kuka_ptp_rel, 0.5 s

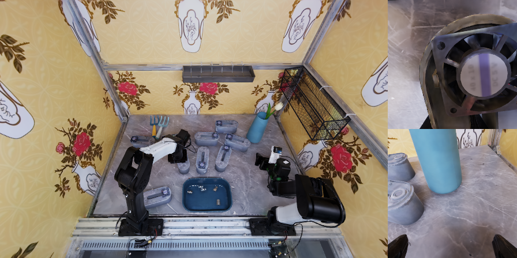R joints -11 83 10 52 -6 5, 337 -351 80, 93 -7 -36, -12 -98 -12, 92. L joints -28 107 72 -47 -5 -32, 331 147 47, 17 2 -99, 8 -100 -1, 35. Camera -135 48 886, 64 1 -76, 0 -100 -1

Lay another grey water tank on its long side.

L: PTP_REL {A1 -2.34, A2 0.17, A3 19.32, A4 -24.98, A5 1.51, A6 -0.82}
